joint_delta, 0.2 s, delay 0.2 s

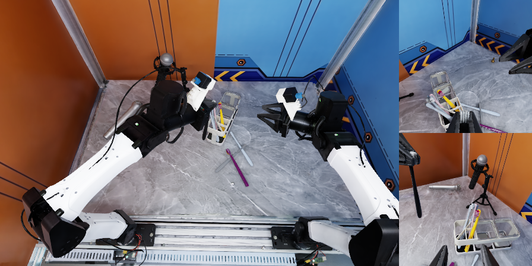R joints 3 70 55 -9 -55 -22, 333 -154 296, 49 84 -25, 87 -50 3, 34. L joints -38 76 75 -20 10 2, 319 18 348, 62 -70 -36, -74 -67 2, 8. Camera -98 44 849, 53 1 -85, 2 -100 0

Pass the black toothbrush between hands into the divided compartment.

R498510518457503492499 L496635606562328446492
